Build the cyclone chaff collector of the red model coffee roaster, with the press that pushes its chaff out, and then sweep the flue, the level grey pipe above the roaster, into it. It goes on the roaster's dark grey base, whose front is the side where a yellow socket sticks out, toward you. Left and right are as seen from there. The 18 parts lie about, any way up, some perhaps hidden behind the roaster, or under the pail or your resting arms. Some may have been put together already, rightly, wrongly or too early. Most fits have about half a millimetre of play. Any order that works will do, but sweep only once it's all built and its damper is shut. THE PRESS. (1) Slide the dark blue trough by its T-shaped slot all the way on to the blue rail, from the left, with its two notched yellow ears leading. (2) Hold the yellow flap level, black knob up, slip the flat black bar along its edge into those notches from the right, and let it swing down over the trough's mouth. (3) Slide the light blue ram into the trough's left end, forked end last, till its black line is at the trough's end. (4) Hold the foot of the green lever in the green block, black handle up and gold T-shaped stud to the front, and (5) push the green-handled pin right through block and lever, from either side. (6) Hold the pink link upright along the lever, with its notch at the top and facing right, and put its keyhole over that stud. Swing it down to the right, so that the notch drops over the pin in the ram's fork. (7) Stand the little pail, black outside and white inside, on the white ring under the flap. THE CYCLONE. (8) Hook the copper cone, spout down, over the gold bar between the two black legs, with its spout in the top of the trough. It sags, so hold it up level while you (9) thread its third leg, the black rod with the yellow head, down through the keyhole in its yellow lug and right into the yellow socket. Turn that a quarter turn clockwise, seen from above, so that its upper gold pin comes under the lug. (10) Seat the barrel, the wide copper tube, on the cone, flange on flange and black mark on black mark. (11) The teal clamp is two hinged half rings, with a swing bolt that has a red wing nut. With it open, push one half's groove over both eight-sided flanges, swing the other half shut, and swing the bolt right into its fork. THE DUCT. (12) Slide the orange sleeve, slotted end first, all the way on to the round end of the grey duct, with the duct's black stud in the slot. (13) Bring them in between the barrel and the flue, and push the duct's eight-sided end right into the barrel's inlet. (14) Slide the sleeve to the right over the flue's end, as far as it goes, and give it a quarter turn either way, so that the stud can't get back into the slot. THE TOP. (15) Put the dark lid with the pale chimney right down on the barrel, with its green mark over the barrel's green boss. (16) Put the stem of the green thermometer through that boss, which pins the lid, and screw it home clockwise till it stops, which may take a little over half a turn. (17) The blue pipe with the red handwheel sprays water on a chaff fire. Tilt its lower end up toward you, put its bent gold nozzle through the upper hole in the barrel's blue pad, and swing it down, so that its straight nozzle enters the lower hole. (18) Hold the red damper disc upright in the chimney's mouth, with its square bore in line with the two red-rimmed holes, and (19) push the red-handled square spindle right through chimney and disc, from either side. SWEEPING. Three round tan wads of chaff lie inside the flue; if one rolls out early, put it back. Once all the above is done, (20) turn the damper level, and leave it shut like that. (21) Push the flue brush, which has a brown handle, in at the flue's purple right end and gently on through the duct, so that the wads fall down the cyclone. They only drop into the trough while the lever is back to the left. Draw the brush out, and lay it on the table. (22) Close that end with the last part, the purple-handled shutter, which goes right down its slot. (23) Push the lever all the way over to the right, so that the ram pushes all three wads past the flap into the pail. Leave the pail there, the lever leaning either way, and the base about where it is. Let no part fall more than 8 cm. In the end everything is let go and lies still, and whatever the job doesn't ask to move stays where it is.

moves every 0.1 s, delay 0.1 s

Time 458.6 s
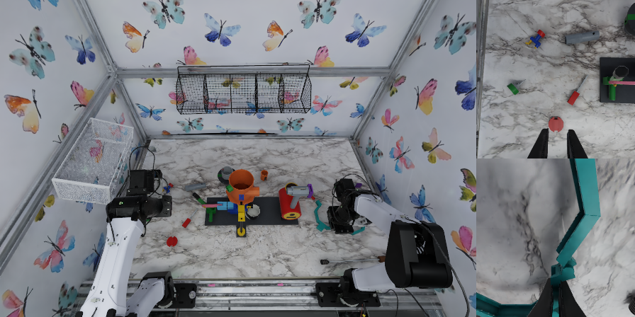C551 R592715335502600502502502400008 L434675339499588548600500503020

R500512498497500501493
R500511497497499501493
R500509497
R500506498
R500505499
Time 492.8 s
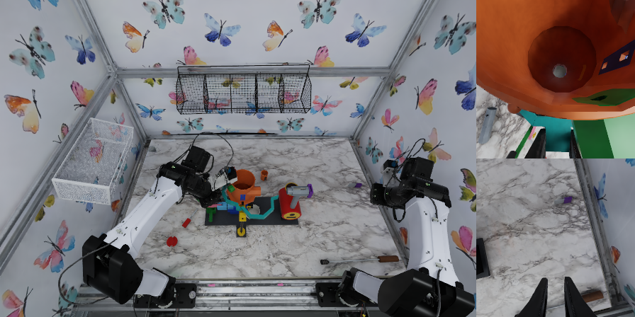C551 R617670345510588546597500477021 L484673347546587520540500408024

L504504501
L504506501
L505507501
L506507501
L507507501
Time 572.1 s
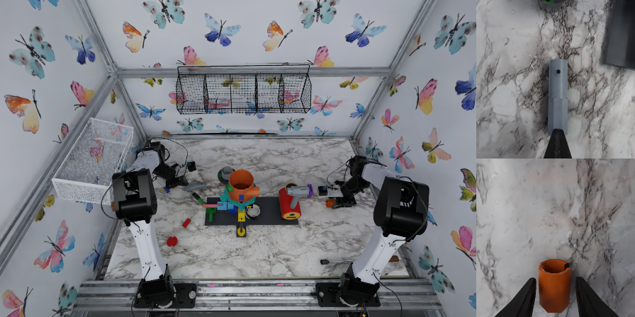C551 R599716363474597501499499600046 L441710384549587510520500402000

R500505499
hold
hold
hold
R501499501500500500476
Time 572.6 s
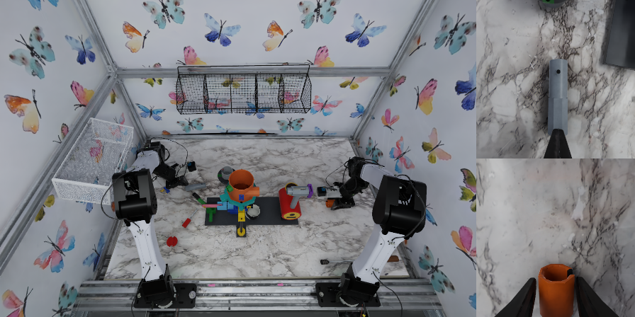C551 R598717363474597499500501600046 L441710384549587510520500402000

R501499501500500500476
R501499501500500500487
R501499501500500500490
R501499501500500500490
R501499501500500500490
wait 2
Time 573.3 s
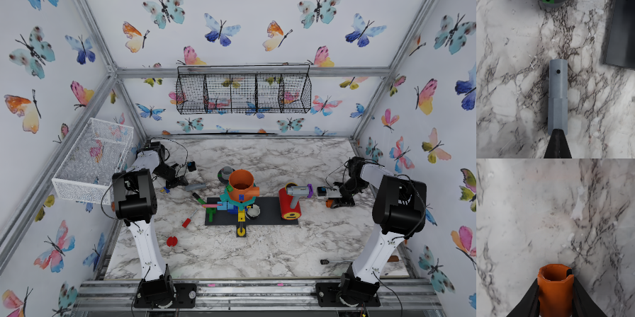C551 R599717363474597499500501600033 L441710384549587510520500402000

hold
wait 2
R498488492497500501490 L500500500500500500540
R497476486494500501490 L500500500500500500540
R500472497499500499490 L500500500500500500525
R504472510505500497490
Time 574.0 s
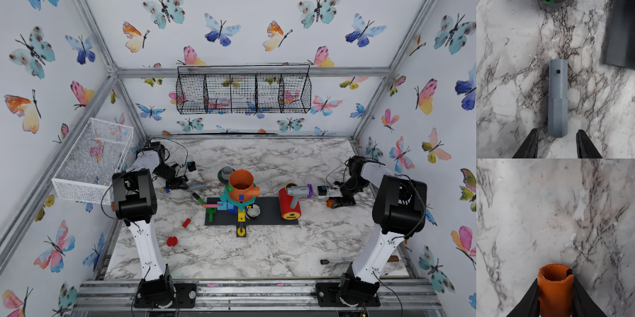C551 R598715362473596496500504600033 L441710384549587510520500402039

R501473504514496493490
R495474494520493490490
R488474478521490489490
R485476475521489489490
R486480476520489490490
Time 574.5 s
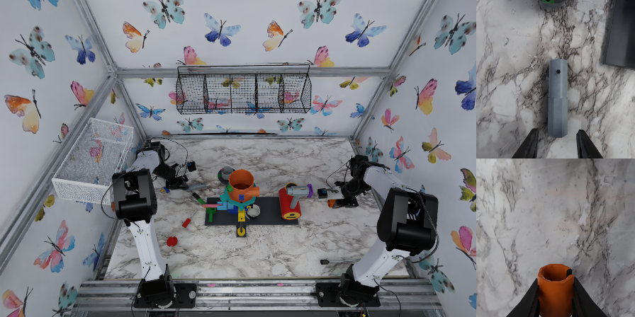C551 R596707357480598508494491599033 L441710384549587510520500402039

R485484475519489491490
R485485474519490492490
R486486476517491493490 L501500500
R485485476518491494490
R483486475518491494490
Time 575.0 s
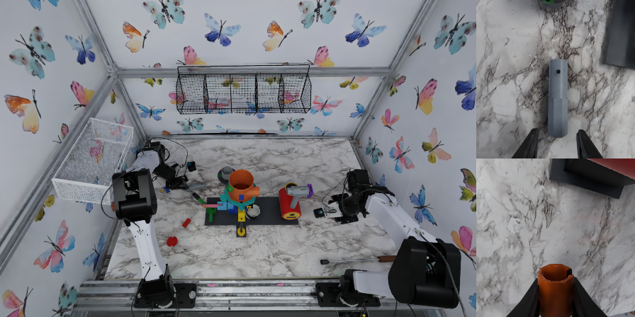C551 R588700343486596524479473594033 L441710384549587510520500402039

R485489477516492495490
R484487478519493496490
R482486478521494496490
R487490484516496497490
R486486490519498498490 L500501500
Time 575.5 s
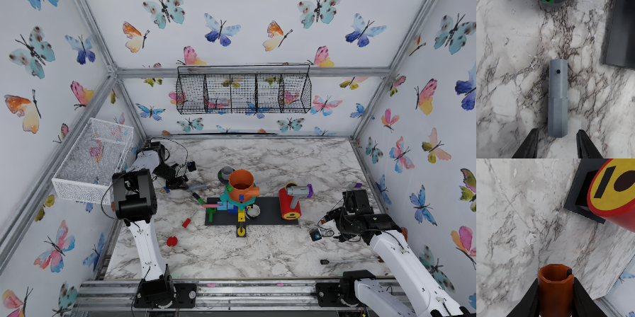C551 R578694330484587546462452579033 L441710384549587510520500402039

R485485493521500499490
R475481492525498502490
R474472498529501506490
R473469506528503511490
R471470510526505514490
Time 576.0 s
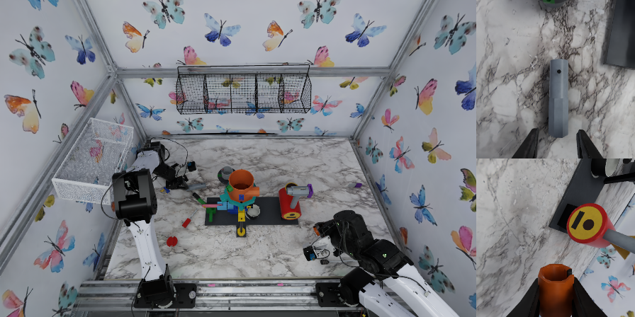C551 R566688324476574563454434560033 L441710384549587510520500402039

R480473513522507514490
R476470512521506517490 L500500499
R472467511520505521490
R472469509518502520490
R474469509516503521490
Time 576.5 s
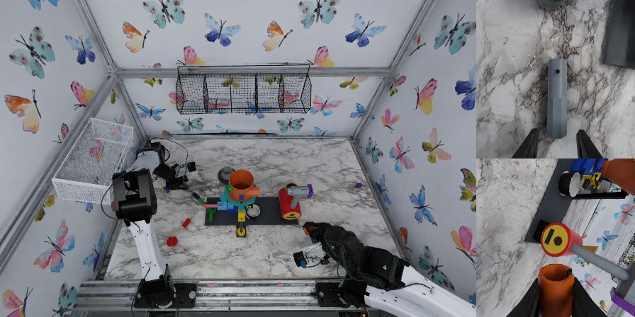C551 R557683323466560572458421546033 L441711383549587510520499402039

R476469509515503520490
R467468505515499522490
R459468502515496524490
R468473504512498521490
R470470505511498522490
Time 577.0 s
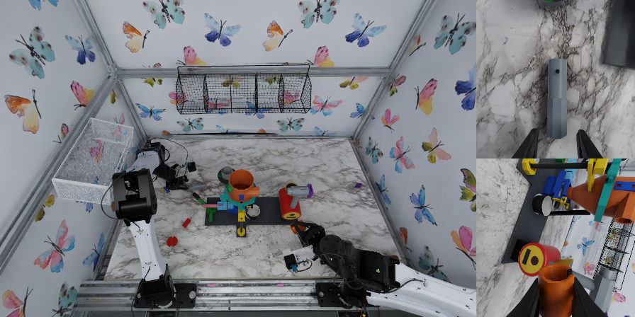C551 R545678322453546575467411533033 L441711383549587510520499402039

R471465506512498524490
R466461506514496526490 L501499500
R464457505515495527490
R463451505516494530490
R462445504517493533490
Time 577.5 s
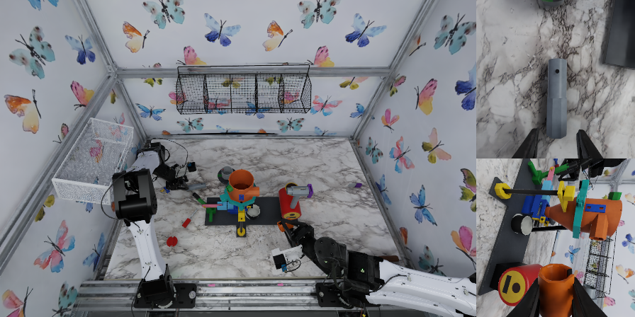C551 R534674323443531576479405523033 L442711383549587510520499402039

R463449505516493531490
R465453505515493529490
R469461506512494525490 L500499500
R475468505510495522490
R485468505509497520490
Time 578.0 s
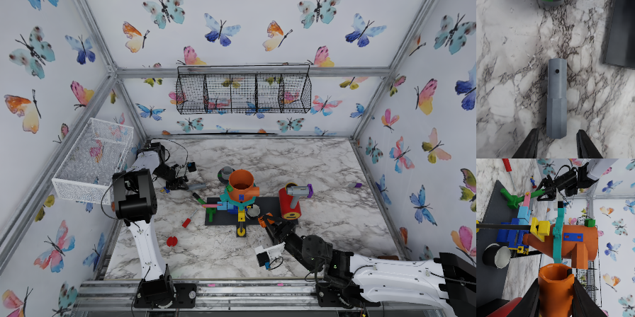C551 R519672325432515572492401513033 L442711383549587510520499402039

R489470504508497518490
R491472504507498516490
R492476504506499514490
R494476504505499513490
R496474504505500514490
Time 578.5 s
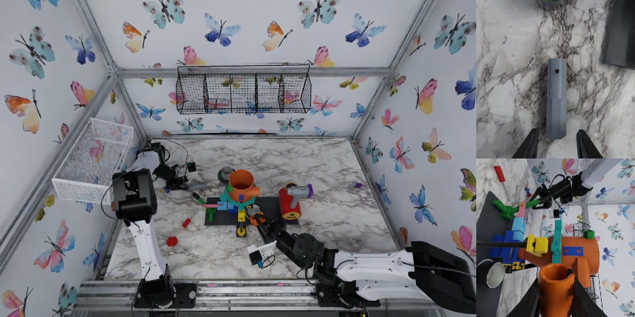C551 R513673327429510569496401511033 L442711383549587510520499402039

R496472504505500514490
R494472504505500514490
R494472505504500514490
R495470505504500514490
R497468505504500514490
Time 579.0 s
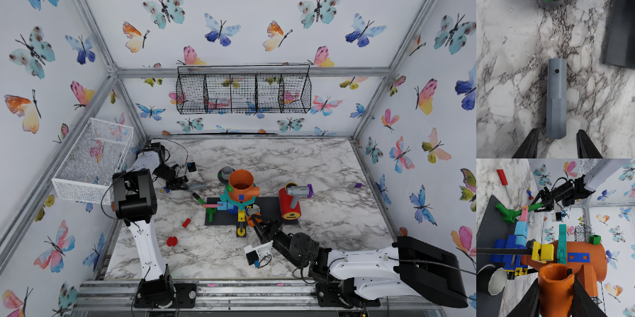C551 R510675328428510568496401511033 L442711383549587510520499402039

R499468503504501514490
R500469503504501514490
R501471503504501513490
R501471502504501513490
R502471502504501513490
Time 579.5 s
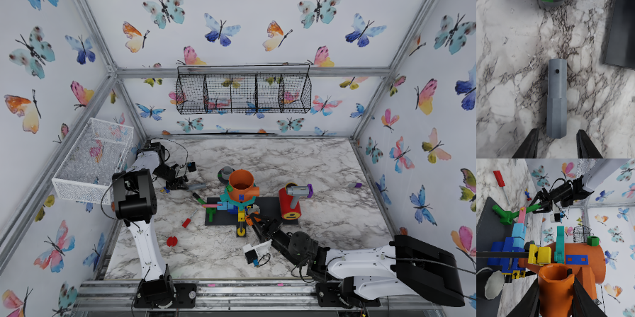C551 R509674328427509568498401510033 L442711383549587510520500402039

R502473502504501512490
R502477502503501510490
R502482501502501507490
R501488501502501505490
R501492500501500503490
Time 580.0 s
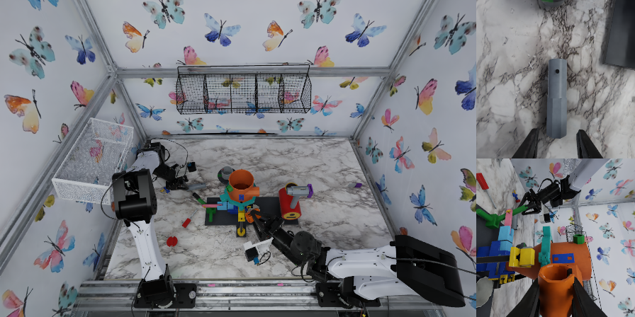C551 R509669328427501569507401508033 L442711383549587510520500402039

R501497500
hold
R500502500
R500504500
R500504500
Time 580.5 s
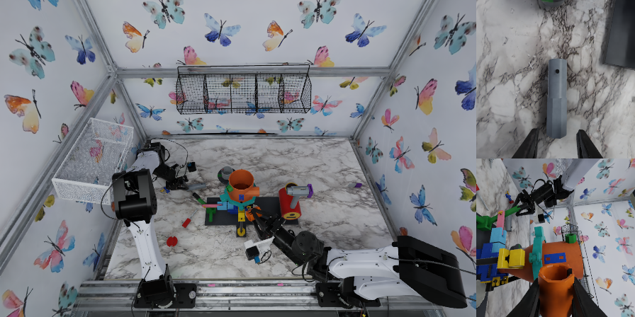C551 R510666329427497569510401507033 L442711383549587510520500402039

R500504500
R499504500
R499504500
R499504500
R499503500
R499502500
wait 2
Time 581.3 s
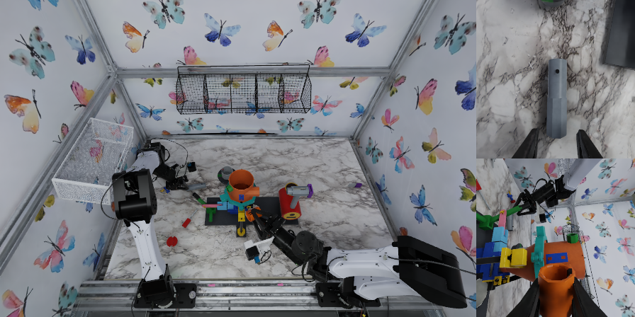C551 R510667329427499569509401507033 L442711383549587510520500402039

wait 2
L502502501
L503504503501500499500
L504506505
L505507506502500499500
L507508506
